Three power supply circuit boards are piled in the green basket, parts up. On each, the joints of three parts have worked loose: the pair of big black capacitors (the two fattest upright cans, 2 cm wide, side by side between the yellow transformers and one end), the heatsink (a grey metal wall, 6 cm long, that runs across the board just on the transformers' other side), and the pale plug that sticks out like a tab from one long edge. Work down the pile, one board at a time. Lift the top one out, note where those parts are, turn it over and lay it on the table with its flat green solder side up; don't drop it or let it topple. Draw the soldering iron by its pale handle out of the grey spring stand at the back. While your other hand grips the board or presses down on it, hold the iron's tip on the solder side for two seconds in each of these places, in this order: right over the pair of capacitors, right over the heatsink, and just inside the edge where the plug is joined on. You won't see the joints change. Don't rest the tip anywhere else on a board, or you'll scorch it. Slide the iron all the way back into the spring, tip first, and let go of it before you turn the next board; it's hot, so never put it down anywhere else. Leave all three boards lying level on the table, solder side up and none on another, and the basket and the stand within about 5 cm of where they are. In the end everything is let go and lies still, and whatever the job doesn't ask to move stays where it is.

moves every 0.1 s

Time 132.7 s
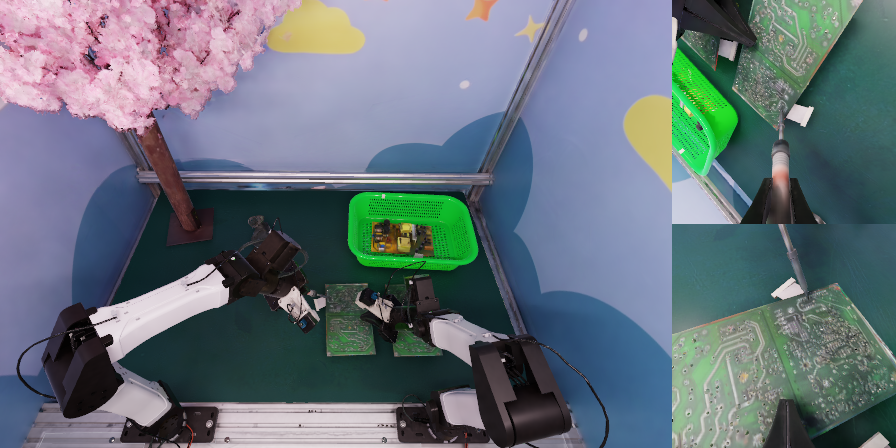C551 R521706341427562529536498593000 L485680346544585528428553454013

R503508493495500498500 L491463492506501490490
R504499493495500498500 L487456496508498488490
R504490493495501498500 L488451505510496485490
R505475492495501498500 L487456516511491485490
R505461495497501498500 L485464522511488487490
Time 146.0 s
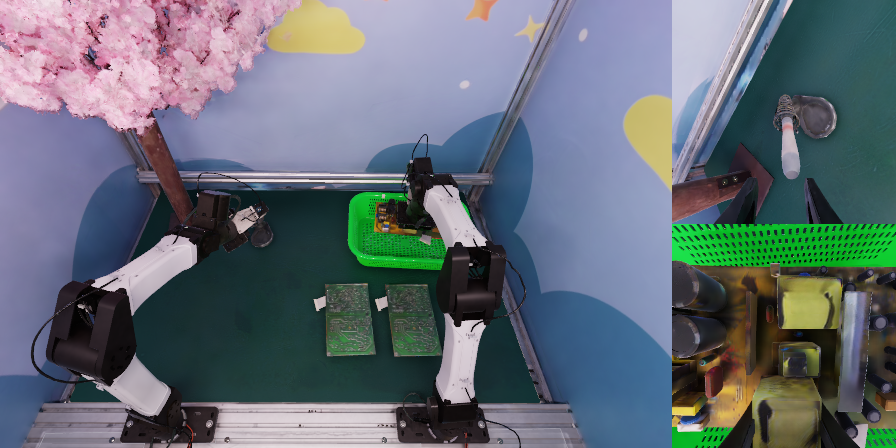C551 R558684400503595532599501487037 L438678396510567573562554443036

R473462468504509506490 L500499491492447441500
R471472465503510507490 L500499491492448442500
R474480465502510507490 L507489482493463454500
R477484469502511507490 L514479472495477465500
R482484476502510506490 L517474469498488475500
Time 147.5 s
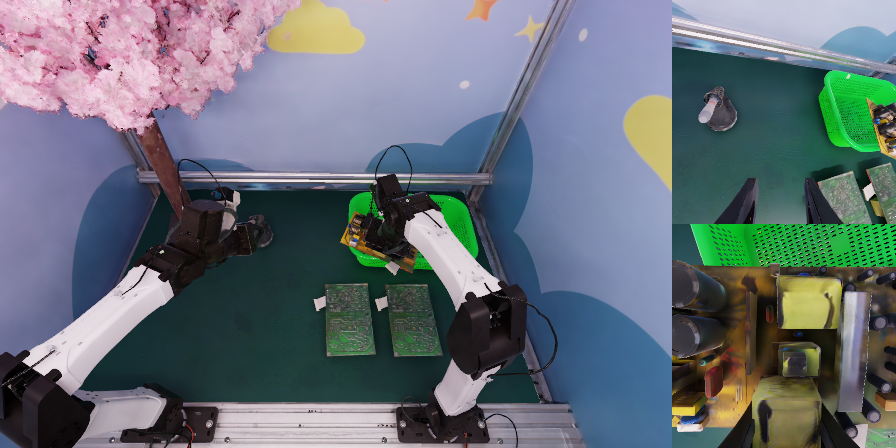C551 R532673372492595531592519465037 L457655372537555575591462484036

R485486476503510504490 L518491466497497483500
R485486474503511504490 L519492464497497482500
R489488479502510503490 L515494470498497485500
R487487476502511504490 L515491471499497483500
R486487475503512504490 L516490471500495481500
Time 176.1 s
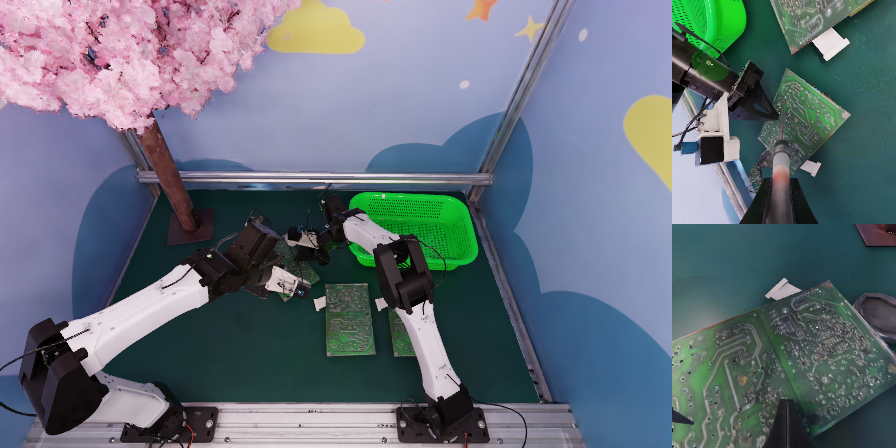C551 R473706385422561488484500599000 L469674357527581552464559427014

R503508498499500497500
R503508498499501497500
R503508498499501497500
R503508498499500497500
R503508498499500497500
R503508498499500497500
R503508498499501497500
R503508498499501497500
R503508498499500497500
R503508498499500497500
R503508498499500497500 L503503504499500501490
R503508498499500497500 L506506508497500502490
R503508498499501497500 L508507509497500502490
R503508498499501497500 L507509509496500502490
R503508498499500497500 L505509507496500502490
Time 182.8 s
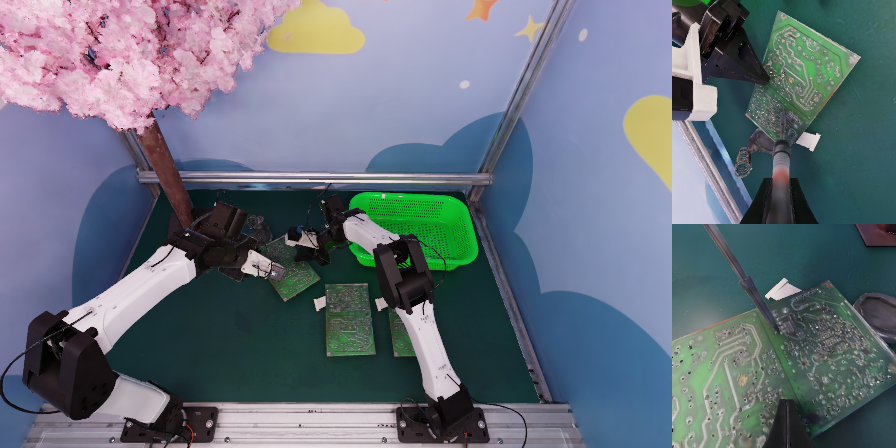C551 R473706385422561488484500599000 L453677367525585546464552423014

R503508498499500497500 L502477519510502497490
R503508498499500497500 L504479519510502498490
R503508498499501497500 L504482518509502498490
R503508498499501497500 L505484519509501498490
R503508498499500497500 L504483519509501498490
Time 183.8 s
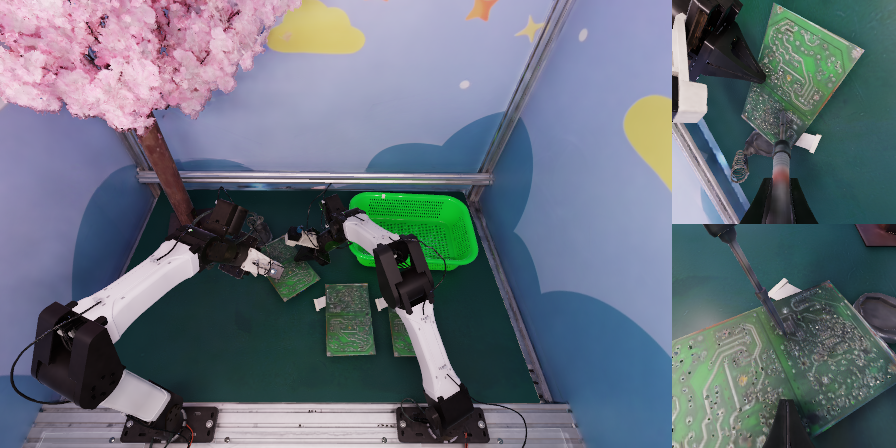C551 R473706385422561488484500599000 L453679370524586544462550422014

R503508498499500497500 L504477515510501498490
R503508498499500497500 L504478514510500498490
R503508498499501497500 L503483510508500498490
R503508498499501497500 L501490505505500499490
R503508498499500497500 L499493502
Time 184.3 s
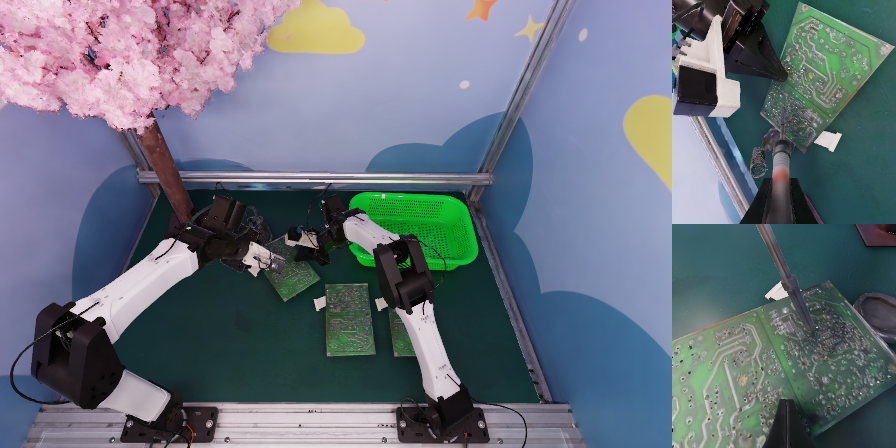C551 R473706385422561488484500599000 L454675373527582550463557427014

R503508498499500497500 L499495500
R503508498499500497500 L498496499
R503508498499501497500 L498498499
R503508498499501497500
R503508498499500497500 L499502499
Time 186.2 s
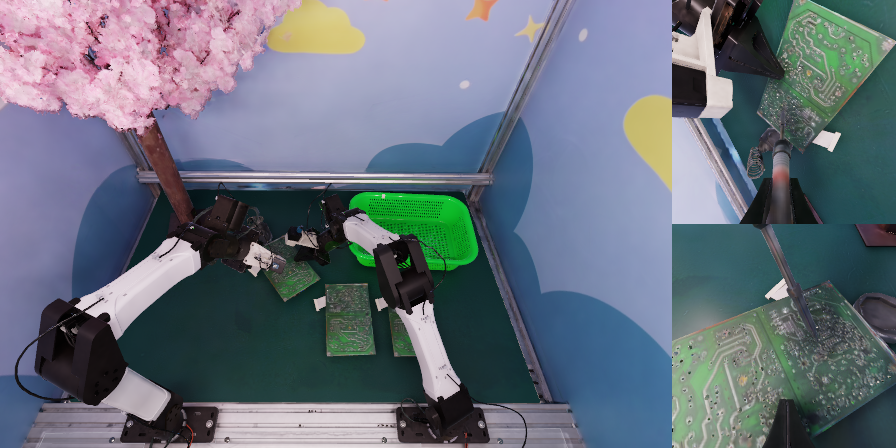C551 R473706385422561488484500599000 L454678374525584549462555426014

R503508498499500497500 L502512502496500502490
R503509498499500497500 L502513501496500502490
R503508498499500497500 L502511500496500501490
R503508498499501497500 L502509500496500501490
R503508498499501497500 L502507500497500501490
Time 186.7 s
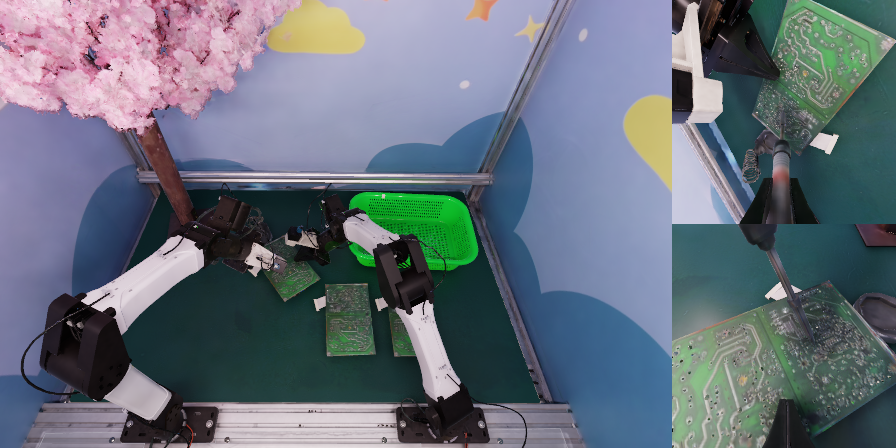C551 R473706385422561488484500599000 L454679375524585547462553424014

R503508498499500497500 L502506499
R503508498499500497500 L502506499
R503508498499500497500 L502507500
R503508498499501497500 L502506500
R503508498499501497500 L501504500
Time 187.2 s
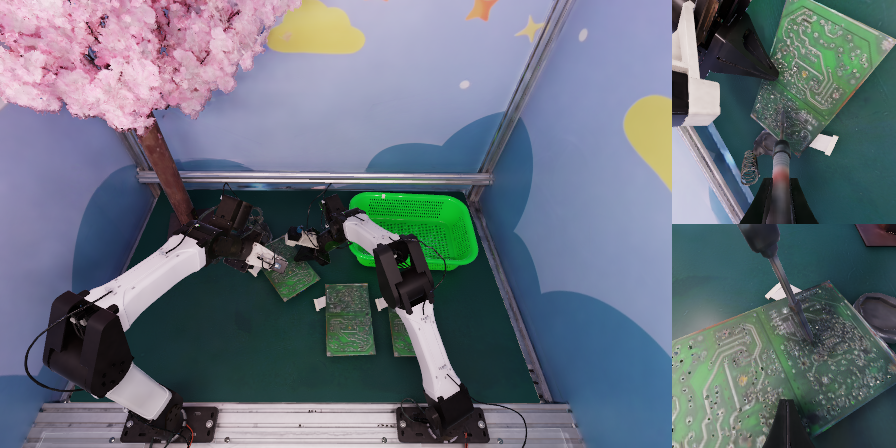C551 R473706385422561488484500599000 L454680375524585546461552424014

R503508498499500497500 L501503498
R503508498499500497500 L500503498
R503508498499500497500 L500503498
R503508498499501497500 L500503498
R503508498499500497500 L500503498
R503509498499501497500 L500503498
R503508498499500497500 L500503498
R503508498499500497500 L500503498
R503508498499500497500 L500503498
R503508498499501497500 L500503498
R503508498499501497500 L500503498
R503508498499500497500 L500502498
R503508498499500497500 L500503498
R503508498499500497500 L500503498
R503508498499500497500 L500503498
R503508498499501497500 L500502499
R503508498499501497500 L500502499
R503508498499500497500 L499502499
R503508498499500497500 L500502499
R503508498499500497500 L500502499
R503508498499501497500 L500502499
R503508498499501497500
R503508498499500497500
R503508498499500497500
R503508498499500497500
R503508498499501497500
R503508498499501497500
R503508498499500497500 L498488497503500498490
R503508498499500497500 L497474495507500496490
R503508498499500497500 L495462491510500494490
R503508498499501497500 L492451489514500493490
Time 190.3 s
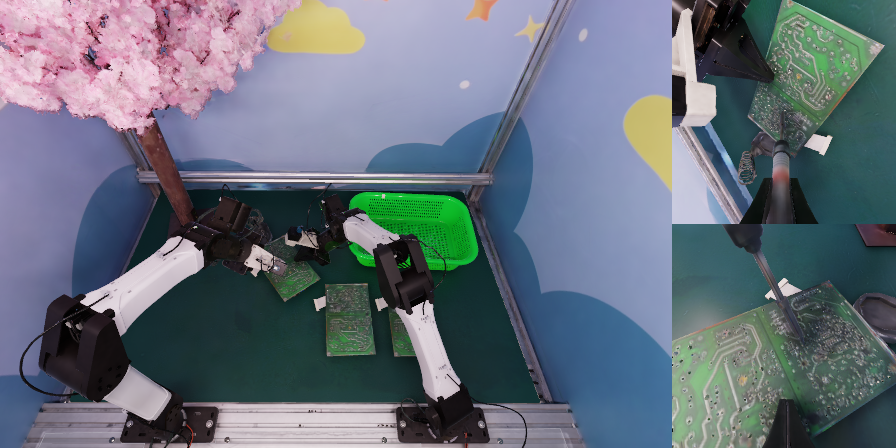C551 R473706385422561488484500599000 L454679372524585546461552424014

R503508498499501497500 L486451491515500493490
R503508498499500497500 L481456495515499494490
R503508498499500497500 L474471497511499496490
R503508498499500497500 L473480498509500498490
R503508498499501497500 L477483499508501499490
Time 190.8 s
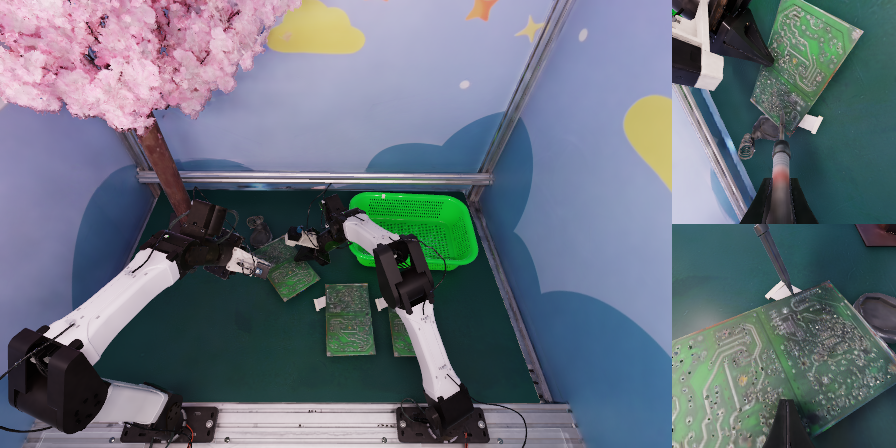C551 R473706385422561488484500599000 L445674367526583549465556425014

R503508498499501497500 L484484501508502499490
R503509498499500497500 L489483504508503499490
R503508498499500497500 L491484505508503500490
R503508498499500497500 L491484505508502500490
R503508498499501497500 L493484506508502500490
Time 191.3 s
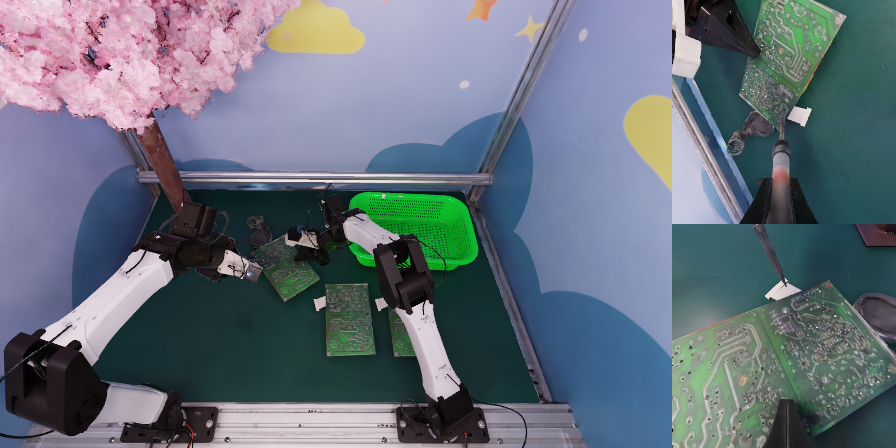C551 R473706385422561488484500599000 L441676366526584547464553424014

R503508498499501497500 L495486507508501500490
R503508498499500497500 L497488508508501500490
R503508498499500497500 L497490509507501500490
R503508498499500497500 L497490510507501500490
R503508498499501497500 L498488510508501499490
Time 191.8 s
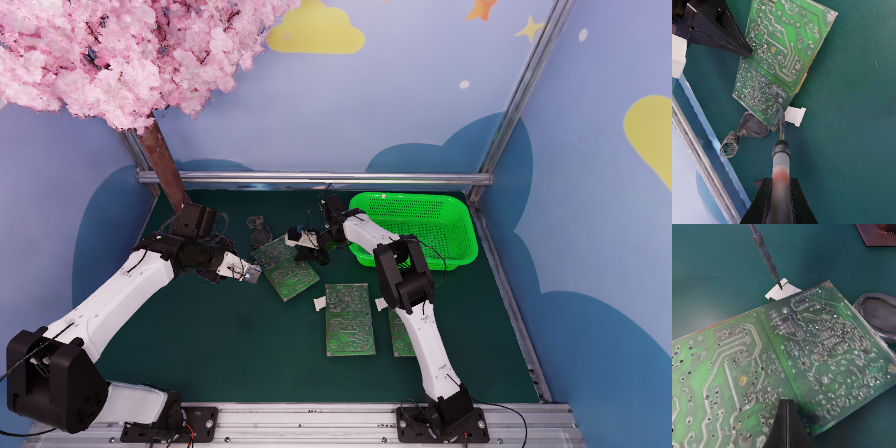C551 R473706385422561488484500599000 L440678366525586545463551423014

R503508498499501497500 L498485510509500499490
R503509498499500497500 L498484510509500499490
R503508498499500497500 L498482511510500499490
R503508498499500497500 L498482511510500499490
R503508498499501497500 L498483510509500499490
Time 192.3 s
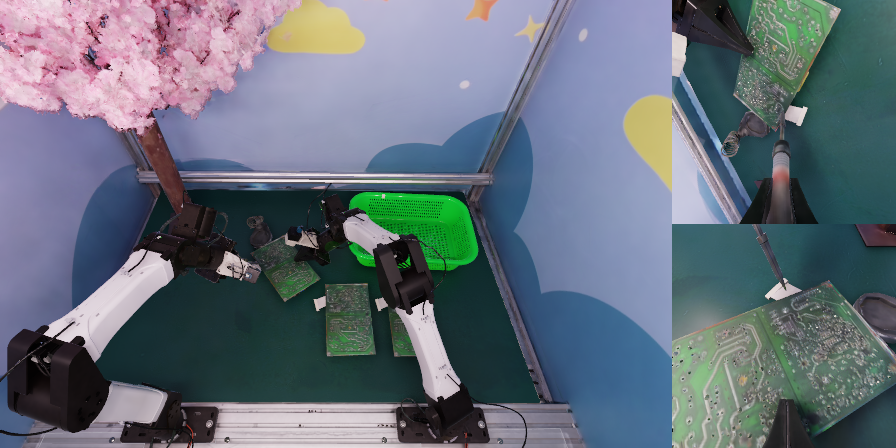C551 R473706385422561488484500599000 L440677367526585547463553424014

R503508498499501497500 L499485507507500499490
R503508498499500497500 L499489504505500499490
R503508498499500497500 L500493502503500500490
R503508498499500497500 L500497501
R503508498499501497500
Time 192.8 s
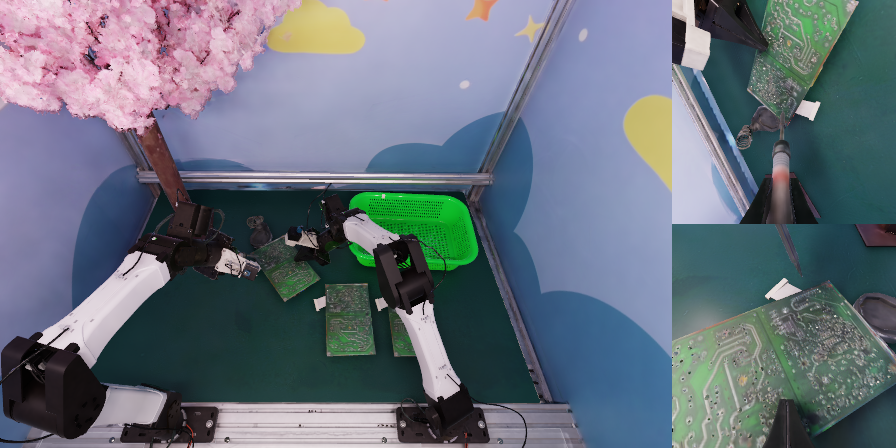C551 R473706385422561488484500599000 L440674368527582551463558427014

R503508498499501497500
R503508498499500497500
R503508498499500497500 L500505501498500501490
R503508498499500497500 L501510503497500501490
R503508498499501497500 L501512503497500502490
R503509498499501497500 L502515504496500502490
R503508498499500497500 L502515504496500502490
R503508498499500497500 L501516504496500502490
R503508498499500497500 L501514504497500502490
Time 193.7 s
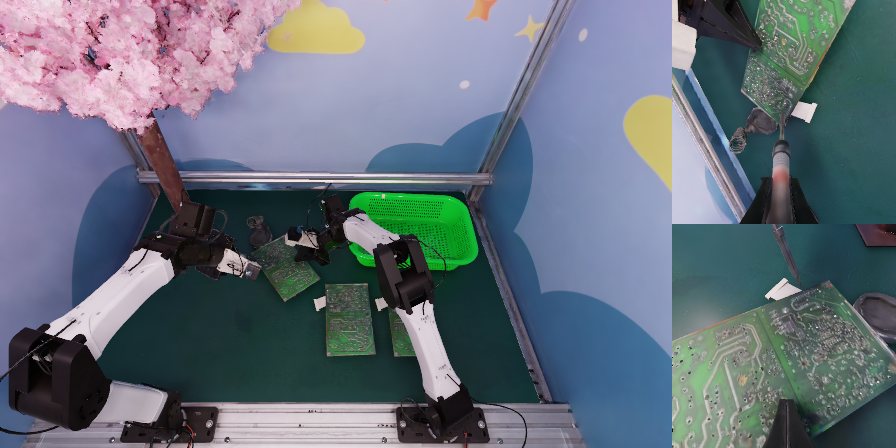C551 R473706385422561488484500599000 L440677369525583549463555425014

R503508498499501497500 L501514502496500502490
R503508498499501497500 L500515500495500503490
R503508498499500497500 L500514499496500502490
R503508498499500497500 L500511499496500502490
R503508498499500497500 L501509499497500502490
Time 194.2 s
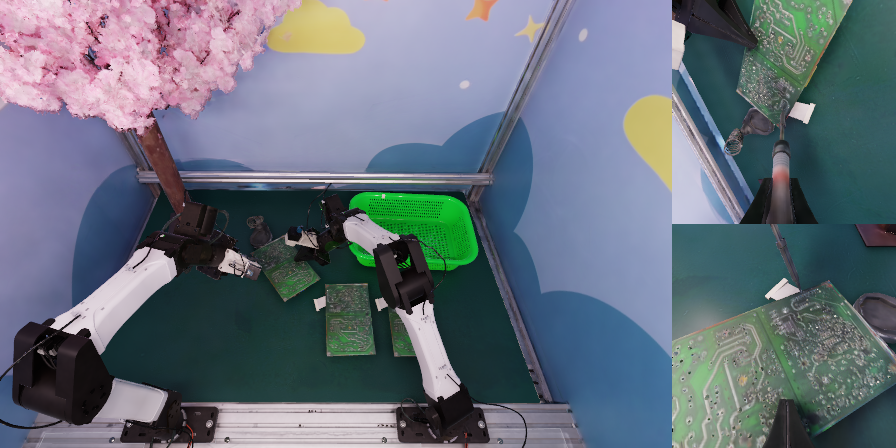C551 R473706385422561488484500599000 L440679370525584548462554425014

R503508498499501497500 L501509499497500502490
R503508498499501497500 L501509499497500502490
R503508498499500497500 L501509499497500501490
R503508498499500497500 L501508499497500501490
R503508498499500497500 L500505498
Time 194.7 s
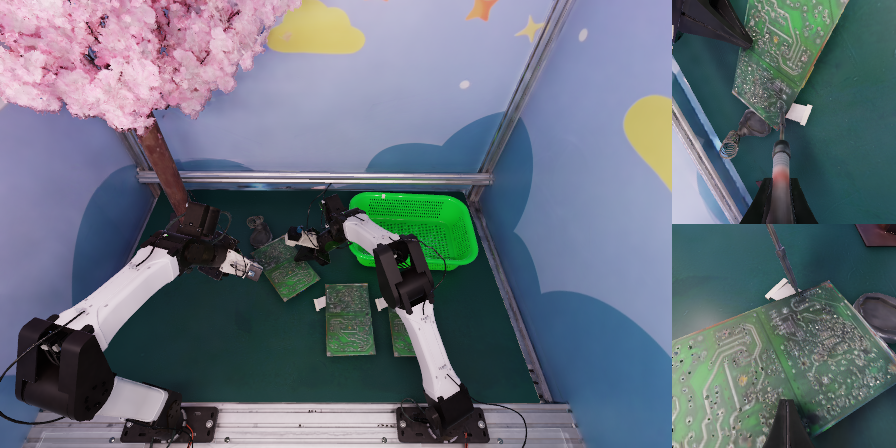C551 R473706385422561488484500599000 L440680370524585547462552424014

R503508498499501497500 L500503498
R503508498499501497500 L500503498
R503509498499500497500 L500503498
R503508498499500497500 L500502498
R503508498499500497500 L500502498
R503508498499501497500 L500502498
R503508498499501497500 L500502498
R503508498499500497500 L500502498
R503508498499500497500 L500502498
R503508498499500497500 L500502498
R503508498499501497500 L500502498
R503508498499501497500 L500502499
R503508498499500497500 L500502499
R503509498499500497500
R503509498499500497500
R503508498499501497500
R503508498499501497500
R503509498499500497500
R503508498499500497500
R503508498499500497500
R503508498499501497500
R503508498499501497500
R503508498499500497500
R503508498499500497500
R503508498499500497500
R503508498499501497500
R503508498499501497500
R503508498499501497500 L499495498501500499490
R503508498499500497500 L498488497503500498490
R504499498499500497500 L497475494506500497490
R504490498499500497500 L496463492510500495490
R506472498499501497500 L496454494513499494490
R508453498499500497500 L495449501517496493490
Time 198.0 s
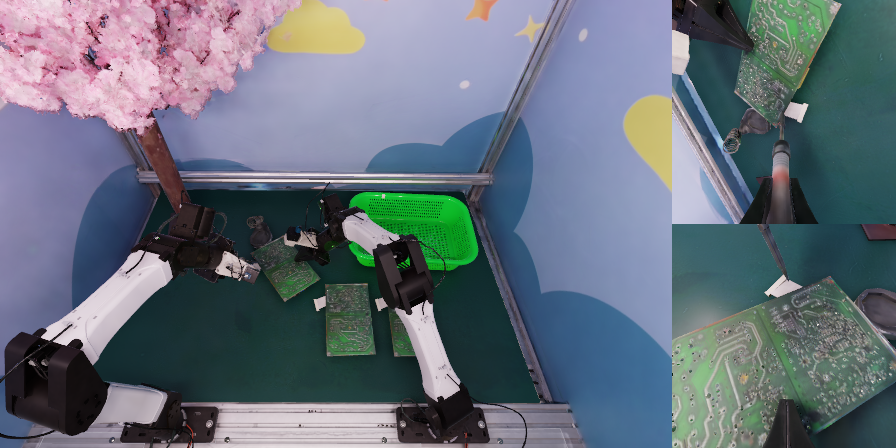C551 R474706385425565487485502599000 L439676366525584548463554424014

R513440500499500499523 L495456512518491493490
R514428503501499503523 L494464519517487494490
R514426502503499506516 L493469525517485495490
R517430503503499507514 L492470531519481495490
R518434502503499507514 L491468534521479496490
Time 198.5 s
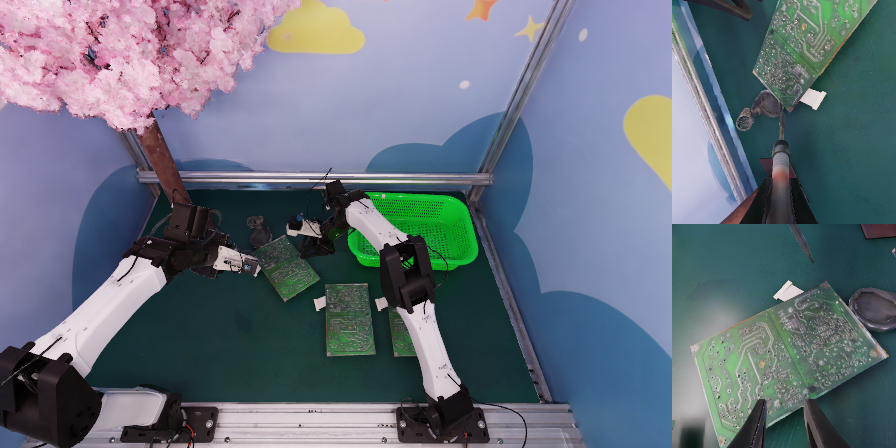C551 R479695385429569485486506599033 L437671369519579558476561424014

R512437503505499508507 L493469531519482496490
R506448501504499509500 L494472531518485496490
R502458499504499508500 L494476531517487496490
R500460500504499509500 L496478530516489497490
R499460502506499510500 L497478527515491497490
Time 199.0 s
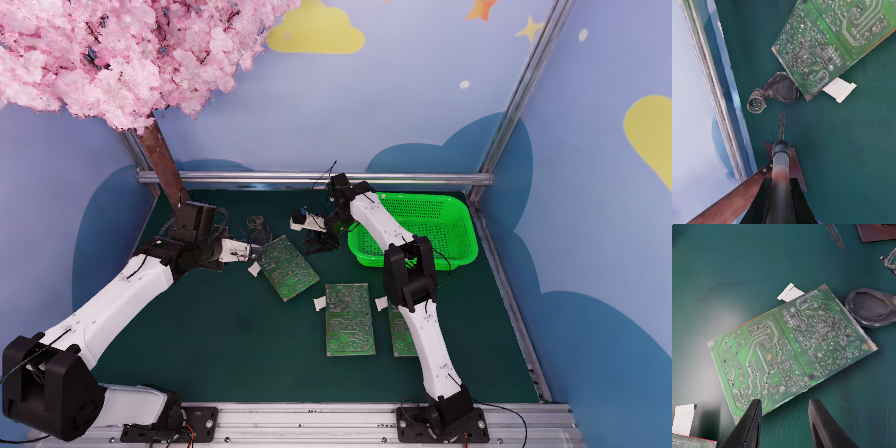C551 R481691385430570484486508599036 L435671376510575566488566426014

R499459504506499510500 L499475522515494497490
R498459504507499510500 L499476521514495497490
R498460504506499510500 L500477520513497497490
R497466501505499509500 L501480520512498498490
R497476500503499507500 L501480520512498498490
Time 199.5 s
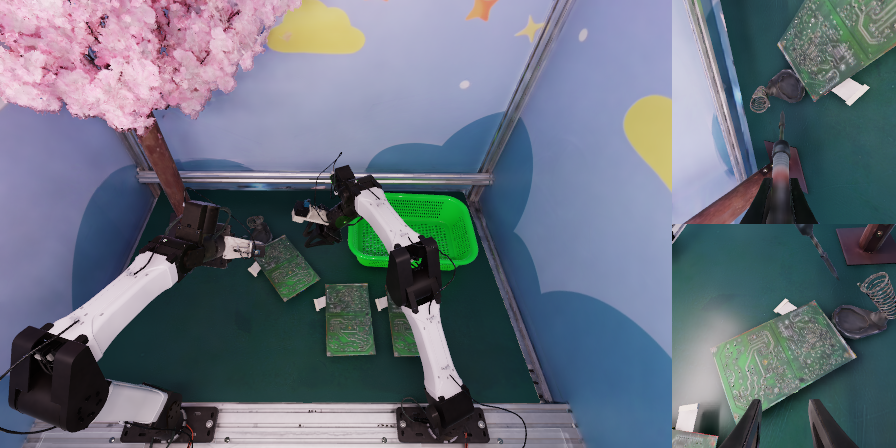C551 R481681386426566488485502599036 L435673379509574567491567427014

R497490498501499503500 L501478519512498498490
R498502499 L500476517513498498490
R499506500 L500474516513498498490
R499506500 L500474515513498498490
R499506500 L500474514512499498490
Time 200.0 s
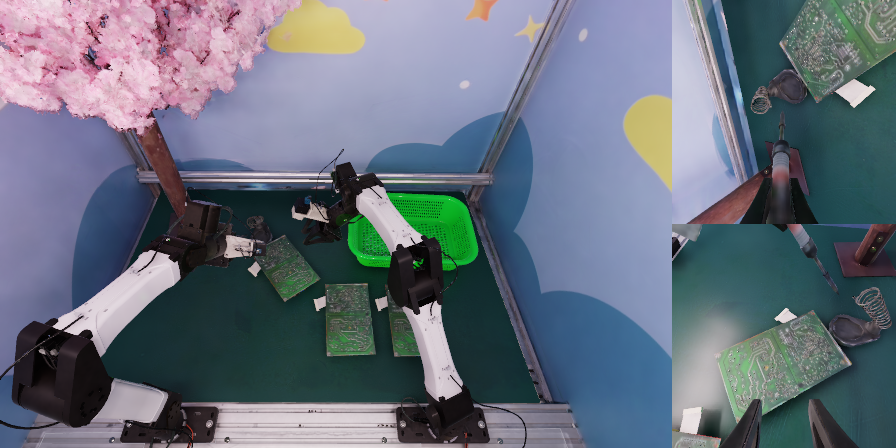C551 R481679386424564488484501599036 L435673380508573568491568428014

R500506500 L500475513512499498490
R500506500 L500477511511499498490
R499506500 L500479509509499498490
R500506500 L500483506507499498490
R500506500 L500487503505500499490
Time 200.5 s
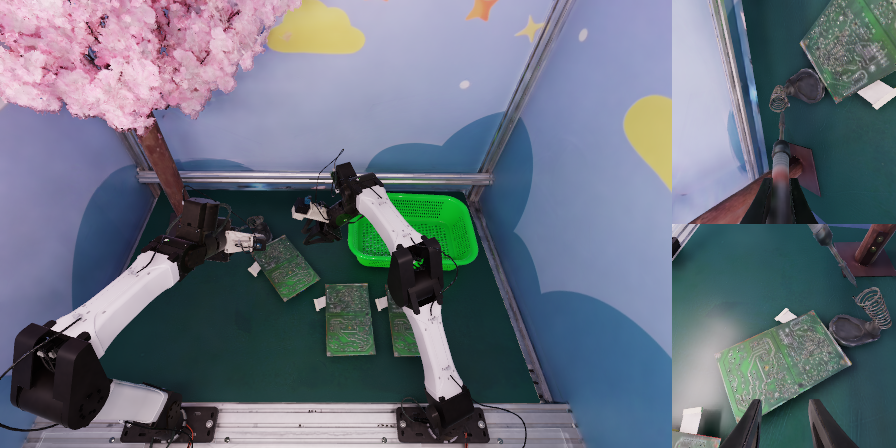C551 R481679386424564488484501599036 L436669383509567574493574433014

R500505501 L500492502
R500505500 L500496500
R500505501
R500504501
R501503501
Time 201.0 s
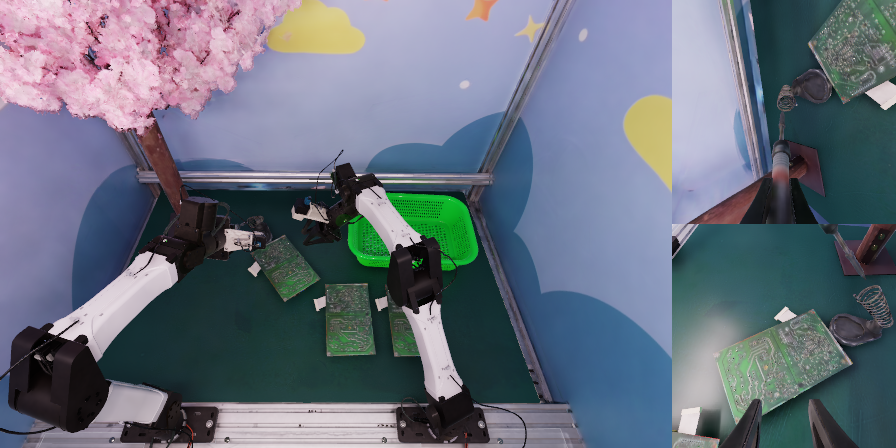C551 R481680386424564487484501599036 L436667383509565575493576435014

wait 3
L499503501
L498504503499501500490
L497507506
L496509509498502500490
L498511510
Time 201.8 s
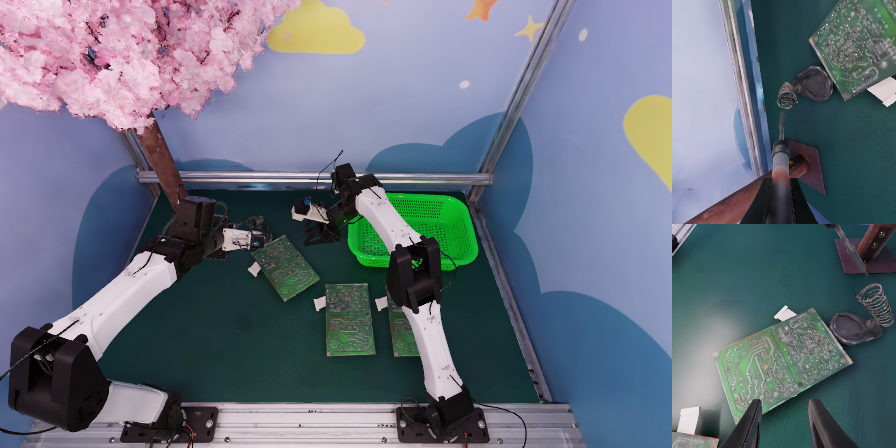C551 R481680386425565487485501599036 L434668384509566575493575435014

L501513511
L504511511
L504509512
L503509512
L503509512
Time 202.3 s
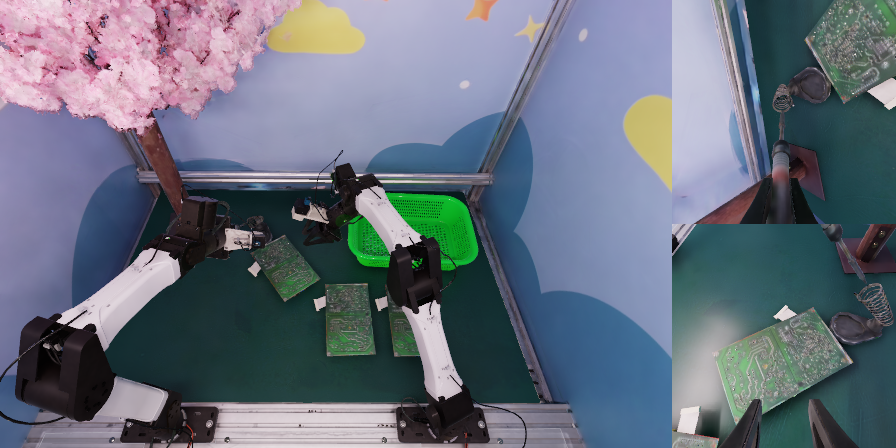C551 R481680386425565487485501599036 L435671386509567574492574434014

L503508512
L503508512
L502508512501501500490
L502508513
L502510515
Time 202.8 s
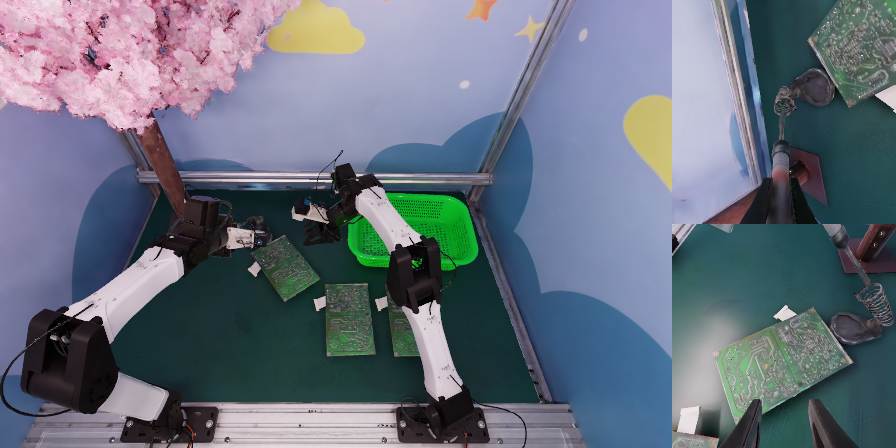C551 R481680386425565487485501599036 L435672388510566575492575434014

L503514516
L503518520
L504519523499501500490
L504520529
L504521532
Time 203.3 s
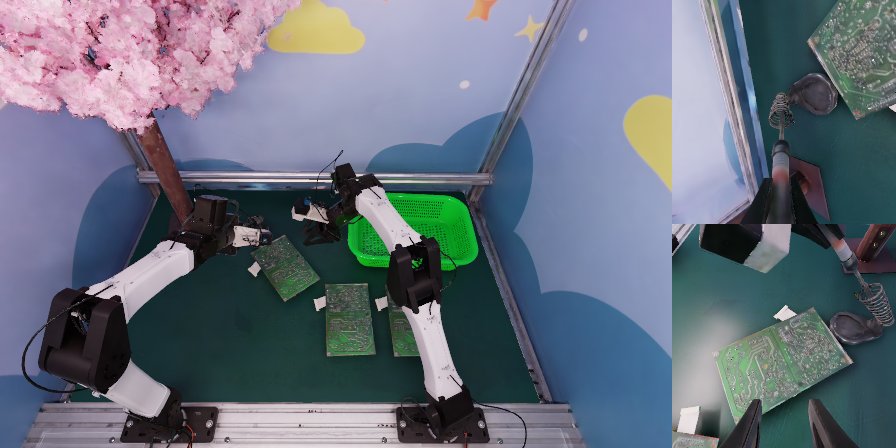C551 R481680386425565487485501599036 L437679395510567573492574433014

L503516525
L502516522
L502514521
L502515523
L502514519
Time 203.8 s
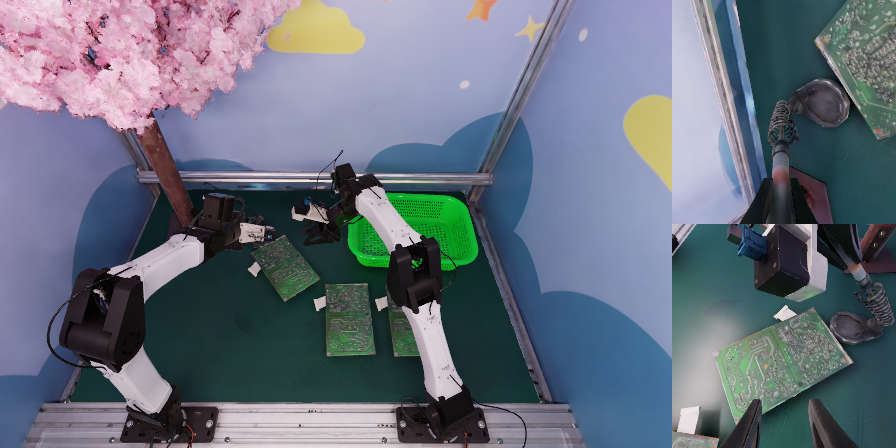C551 R481680386425565487485501599036 L438685401510567573492574433014

L501512516
L501509515
L501510515
L501511515
L500511514
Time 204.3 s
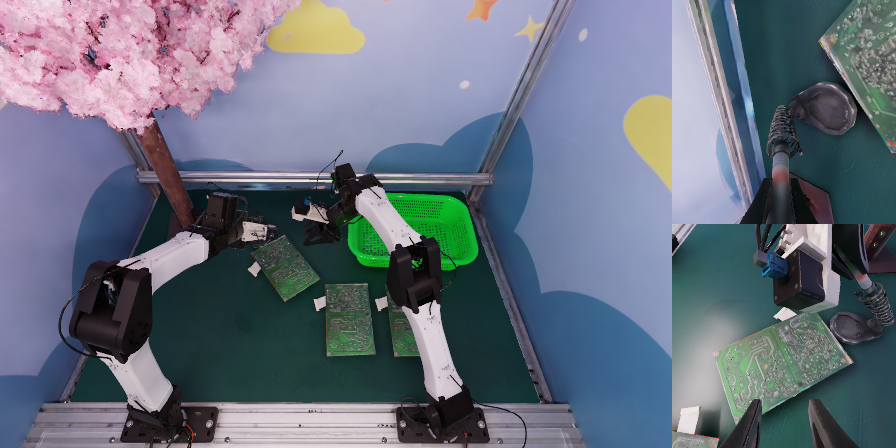C551 R481680386425565487485501599036 L438687405510567573492574433014

L500510514
L500509513
L500508511
L500506509
L500505508
